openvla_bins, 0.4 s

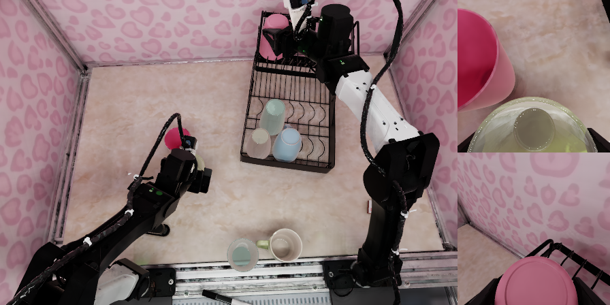R 127 -334 750, -60 -60 53, 78 -58 24, 68. L -110 46 835, 16 -26 95, 97 23 -10, 90. Camera 860, -1 -38 -93

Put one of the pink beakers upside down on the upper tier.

126 129 127 128 128 128 78 128 127 128 129 129 128 254
